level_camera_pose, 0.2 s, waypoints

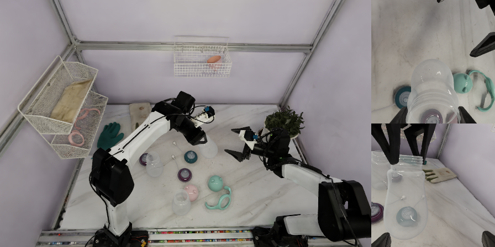R 207 671 478, -88 18 43, 37 -30 88, 92. L 79 642 473, 60 79 14, 42 -16 -89, 48. Camera 870, 2 76 65, 100 -2 0
R552668369412518543537470588092 L520660368560579514542484411048

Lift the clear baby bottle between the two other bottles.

R552668369412518543537470588093 L524655372569571515536484408043
